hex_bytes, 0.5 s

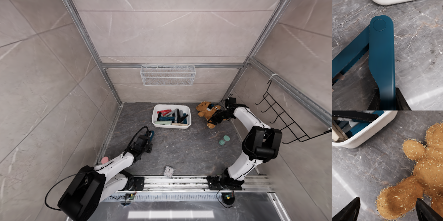R 371 660 467, -36 87 33, 69 1 72, 79. L -136 765 301, 18 79 58, 95 0 -30, 17. Camera 801, 0 76 64, 100 0 0

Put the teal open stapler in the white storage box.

80080080080080080020CAC58325CA7748078C9FFF
